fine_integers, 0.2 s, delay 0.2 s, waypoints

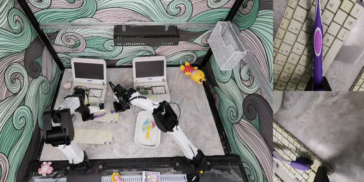R 345 135 16, -2 42 -91, 34 -85 -40, 0. L 298 297 28, 1 -22 -98, -94 -32 7, 13. Camera -111 33 987, 53 -3 -84, -3 -100 1
34537,13510,1605,-26651,-4804,-756,0,29779,29656,2826,24100,-17133,1993,1316

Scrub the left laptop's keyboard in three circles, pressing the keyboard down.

34137,12948,795,-26975,-4680,-462,0,28916,30392,4430,24685,-17222,2366,1102
